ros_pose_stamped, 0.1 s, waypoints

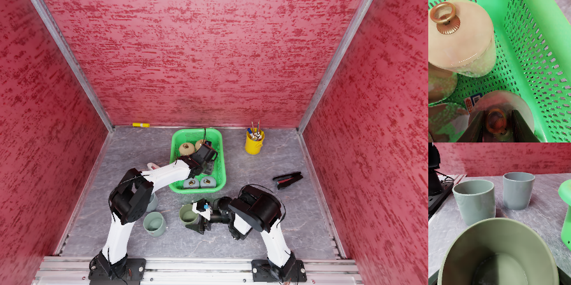R 194 43 51, 8 97 -22, 100 -9 -1, 82. L 444 -13 74, 60 -15 -79, -28 -96 -3, 29. Camera -96 -51 923, 62 0 -78, 1 -100 1
right_pose: {position: {x: 0.1937, y: 0.0430, z: 0.0508}, orientation: {x: -0.577, y: -0.526, z: -0.457, w: 0.425}}
right_gripper: {position: 0.0817}
left_pose: {position: {x: 0.4439, y: -0.0127, z: 0.0736}, orientation: {x: 0.935, y: -0.138, z: 0.326, w: 0.033}}
left_gripper: {position: 0.0288}

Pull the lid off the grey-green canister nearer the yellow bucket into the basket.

right_pose: {position: {x: 0.1927, y: 0.0442, z: 0.0508}, orientation: {x: -0.576, y: -0.524, z: -0.457, w: 0.431}}
right_gripper: {position: 0.0412}
left_pose: {position: {x: 0.4604, y: -0.0203, z: 0.0697}, orientation: {x: 0.930, y: -0.110, z: 0.347, w: 0.040}}
left_gripper: {position: 0.0168}
